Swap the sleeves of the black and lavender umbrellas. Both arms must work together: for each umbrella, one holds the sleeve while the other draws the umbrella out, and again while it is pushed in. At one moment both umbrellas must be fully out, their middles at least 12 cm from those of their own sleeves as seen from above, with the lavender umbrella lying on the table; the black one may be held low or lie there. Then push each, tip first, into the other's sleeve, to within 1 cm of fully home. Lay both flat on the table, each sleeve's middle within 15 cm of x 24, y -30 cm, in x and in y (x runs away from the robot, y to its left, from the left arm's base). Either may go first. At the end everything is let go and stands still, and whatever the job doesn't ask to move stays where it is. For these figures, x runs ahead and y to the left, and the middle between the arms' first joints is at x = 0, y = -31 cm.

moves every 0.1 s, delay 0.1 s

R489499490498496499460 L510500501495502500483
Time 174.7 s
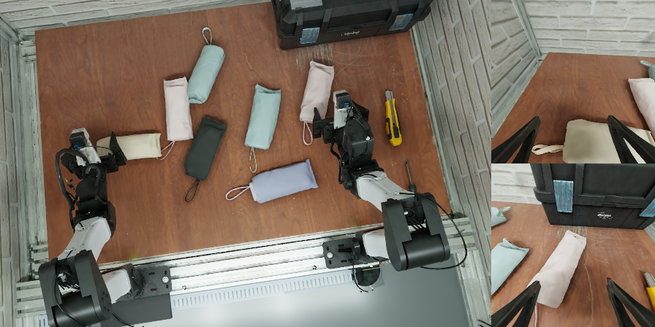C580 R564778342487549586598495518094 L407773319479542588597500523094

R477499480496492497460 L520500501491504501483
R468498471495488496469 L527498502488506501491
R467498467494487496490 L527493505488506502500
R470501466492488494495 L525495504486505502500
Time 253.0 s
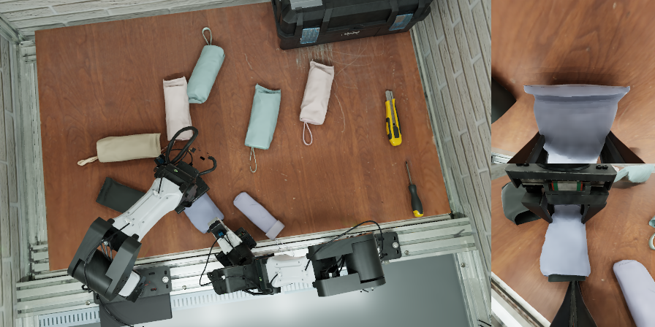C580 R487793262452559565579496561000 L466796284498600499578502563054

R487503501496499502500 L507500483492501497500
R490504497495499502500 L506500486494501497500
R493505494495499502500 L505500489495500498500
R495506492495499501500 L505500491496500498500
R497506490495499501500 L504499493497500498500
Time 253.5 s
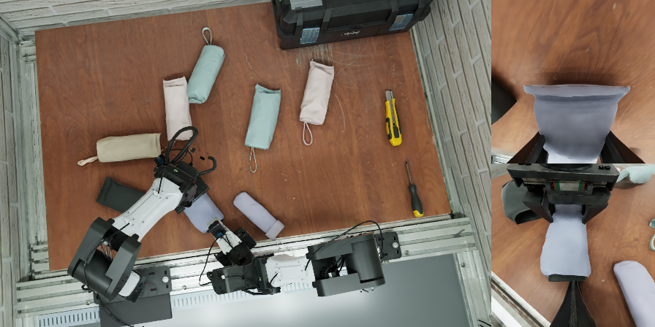C580 R487793262452559565579497561000 L466796284498600499578502563054

R499507490495498500500 L503499495498500499500
R501507489496498499500 L502499497
R504508488497498498500 L501499499500499499500
R505507489497498498500 L501499500
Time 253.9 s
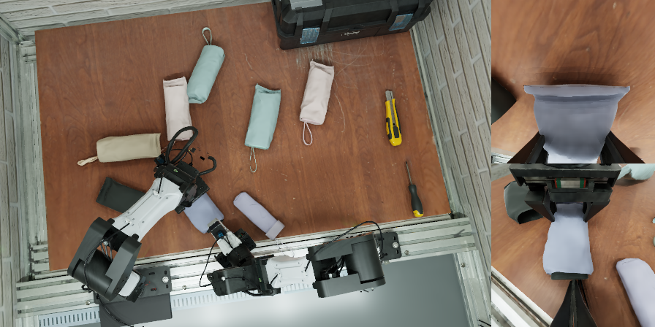C580 R487793261451560563579499562000 L466796284499600499578502563054

R505507493497499497500 L502499499
R503506496498499498500 L502499499
R502505497 L502499499
R501504497 L502499499
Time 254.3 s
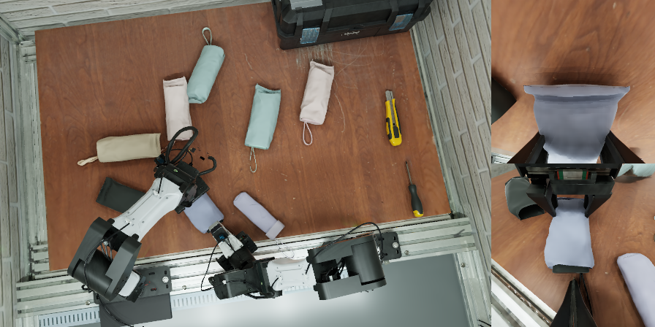C580 R488794259452561563579499562000 L466796284499600499578502563054

R500504497 L502499499
R501504497 L502499499
R501504497 L502499499
R501503498 L501499499
R501502499
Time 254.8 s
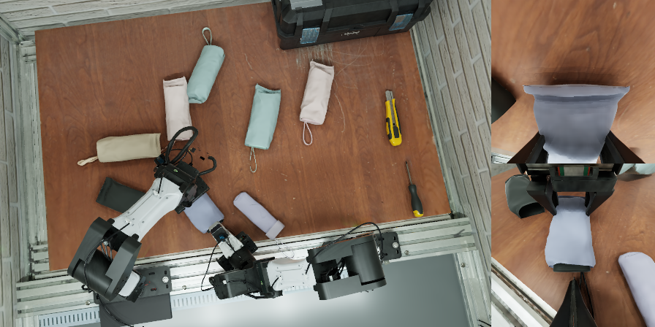C580 R488794259451562561578499563000 L466796284499600499577501563054

hold
hold
hold
hold
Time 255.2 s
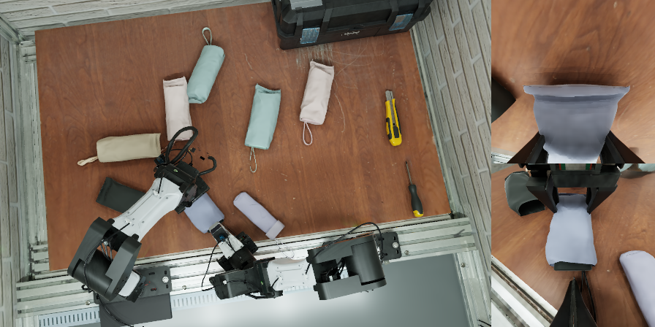C580 R488795259451563561578499563000 L467796284499600499577501564054

hold
hold
hold
hold
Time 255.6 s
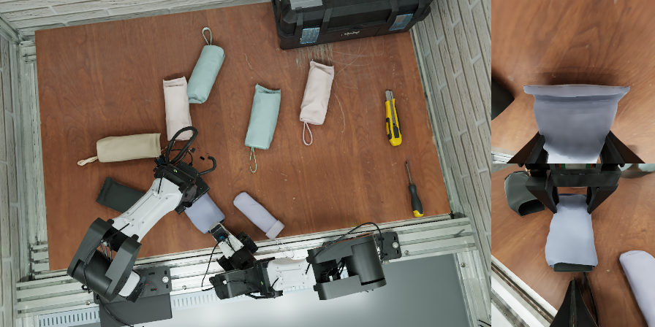C580 R488795259451563561578499563000 L467796284500600499577501564054

hold
R498485497500500500540 L499499501501501501524
R496471494500500500540 L499499501501501501524
R504460494500500500540 L499483501500500502515
R513455498500499501531 L498467501
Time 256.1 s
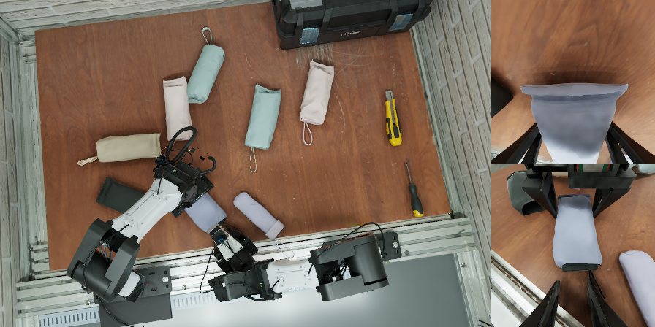C580 R489789257452563560577498564054 L467794283501600498577501564077

R527465499500498502523 L492458502501498502500
R538480501501497501508 L485457503502496501500
R542495501501496499500 L479466498500495502500
R540498501501496499500 L467478497498492503500
